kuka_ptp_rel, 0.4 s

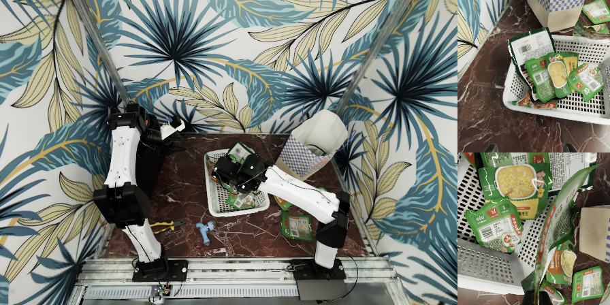R joints 62 108 114 -88 32 20, 256 -24 250, 50 -16 -85, 51 -74 44, 3. L joints 9 107 118 -85 53 75, 393 231 313, 28 -75 -60, -95 -31 -6, 50. Camera -103 64 880, 62 -2 -78, -1 -100 2

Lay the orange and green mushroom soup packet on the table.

R: PTP_REL {A1 -2.37, A2 -8.32, A3 -8.92, A4 -0.46, A5 1.40, A6 -1.88}
R: GRIP(0.0)
L: GRIP(49.8)
